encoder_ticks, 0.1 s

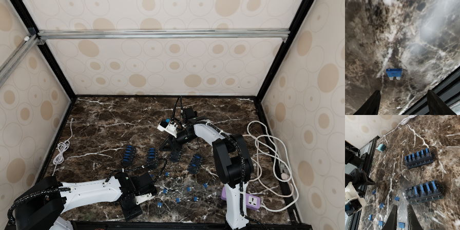R joints 19 119 85 -44 -60 -40, 348 -31 121, -18 86 -48, 85 -11 -52, 15. L joints -59 95 49 -50 1 4, 116 101 23, -6 6 -100, -89 -45 3, 64. Camera -100 -74 929, 62 -1 -79, -2 -100 -1
2268,3397,3014,1548,1365,1593,15,1373,3125,2608,1482,2064,2092,64

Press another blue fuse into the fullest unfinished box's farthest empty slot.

2274,3398,3034,1517,1329,1613,16,1377,3115,2612,1549,2042,2106,65
